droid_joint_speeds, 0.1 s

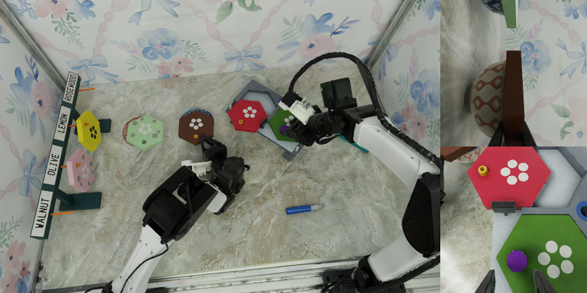R joints 8 100 73 -32 -24 -32, 418 -179 134, 41 46 -78, 73 -68 -2, 37. L joints -45 140 66 71 -72 -91, 446 80 68, 89 44 -4, 4 0 100, 15. Camera 3 52 853, 47 -2 -88, -9 -100 -2

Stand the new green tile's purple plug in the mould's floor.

[0.07, 0.14, -0.01, 0.18, 0.04, 0.07, 0.59, 0.02, -0.49, -0.36, -0.32, 0.18, 0.09, 1.00]
